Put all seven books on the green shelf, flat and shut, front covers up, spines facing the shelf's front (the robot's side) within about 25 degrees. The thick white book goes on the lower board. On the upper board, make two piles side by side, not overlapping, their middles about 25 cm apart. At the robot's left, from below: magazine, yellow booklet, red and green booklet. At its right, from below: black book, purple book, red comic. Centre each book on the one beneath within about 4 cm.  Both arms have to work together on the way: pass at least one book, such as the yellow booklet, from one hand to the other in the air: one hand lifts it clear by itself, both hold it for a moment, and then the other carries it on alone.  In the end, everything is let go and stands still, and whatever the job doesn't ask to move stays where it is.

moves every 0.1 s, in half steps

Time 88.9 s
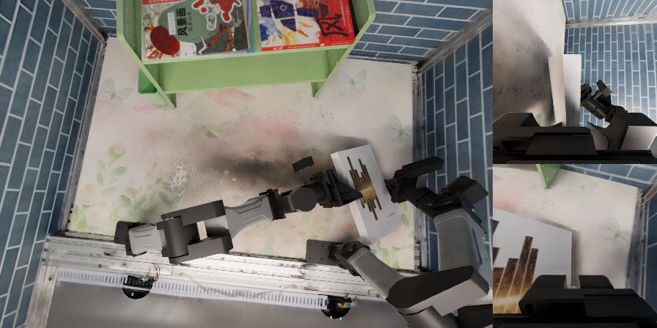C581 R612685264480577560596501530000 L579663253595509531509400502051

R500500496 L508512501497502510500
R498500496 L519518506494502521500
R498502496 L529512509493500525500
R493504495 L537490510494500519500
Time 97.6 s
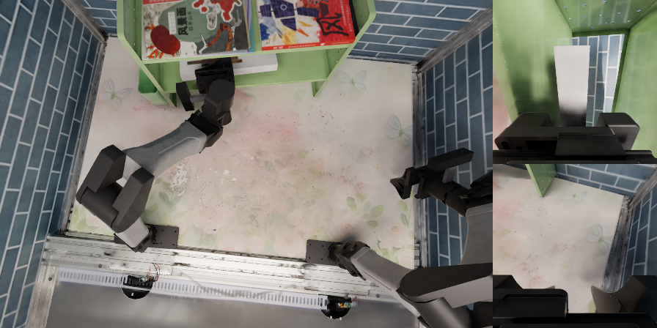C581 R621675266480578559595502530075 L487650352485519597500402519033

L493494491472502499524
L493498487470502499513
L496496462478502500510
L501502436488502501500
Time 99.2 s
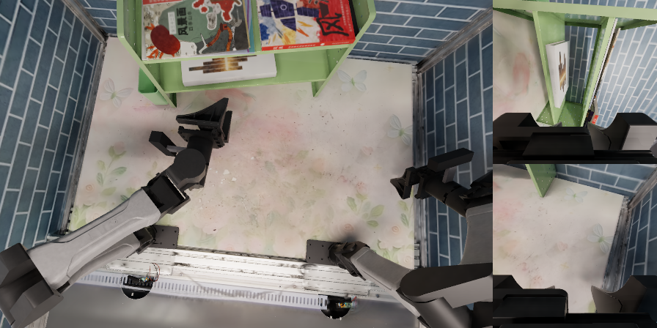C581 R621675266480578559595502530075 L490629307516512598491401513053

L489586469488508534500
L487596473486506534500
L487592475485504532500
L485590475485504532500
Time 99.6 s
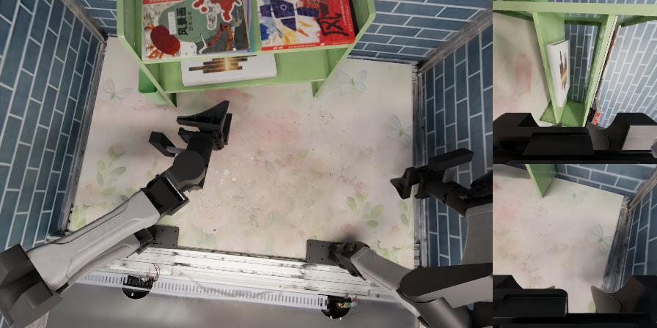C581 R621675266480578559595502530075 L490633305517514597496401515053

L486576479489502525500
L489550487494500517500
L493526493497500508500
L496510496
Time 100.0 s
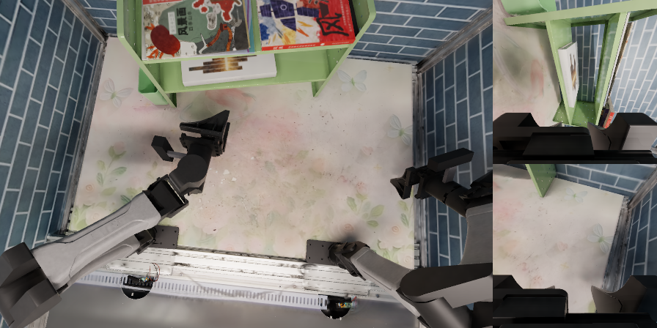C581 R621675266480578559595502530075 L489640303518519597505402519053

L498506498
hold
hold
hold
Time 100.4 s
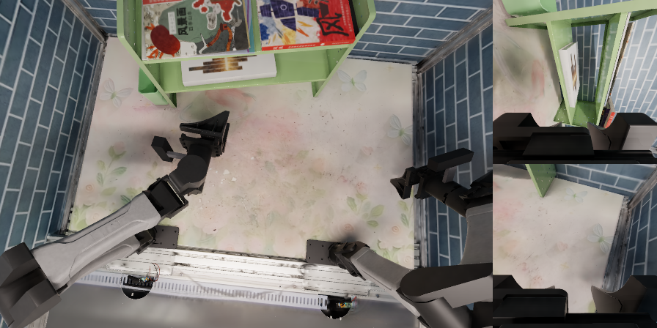C581 R621675266480578559595502530075 L488640303518520596506402519053

hold
hold
hold
hold
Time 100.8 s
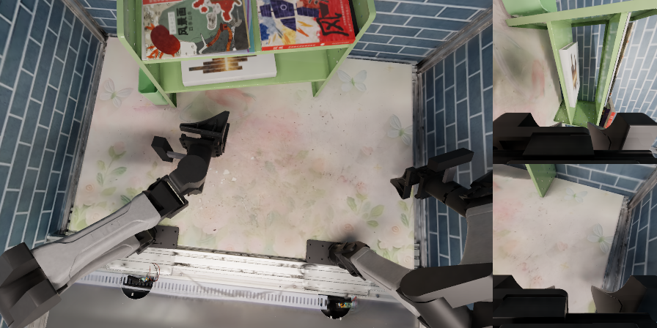C581 R621675266480578559595502530075 L488641303518520596506402519053

hold
hold
hold
hold
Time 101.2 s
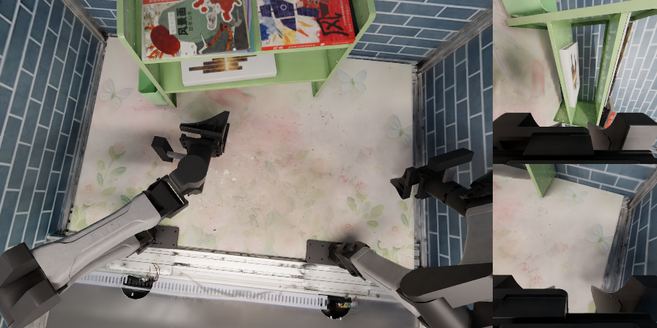C581 R621675266480578559595502530075 L488641303518520596506402519053

done
